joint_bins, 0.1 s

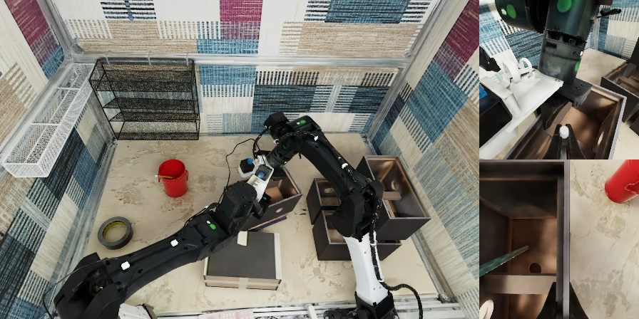R joints 27 129 135 -84 -30 -83, 381 -20 180, -9 52 -85, 93 34 12, 9. L joints -53 81 57 5 -18 3, 313 -22 250, 78 -54 -32, -60 -79 -13, 4. Camera -118 92 888, 64 -7 -77, -7 -100 3

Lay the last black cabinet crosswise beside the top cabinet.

128 129 129 127 128 128 0 128 128 128 128 128 128 0
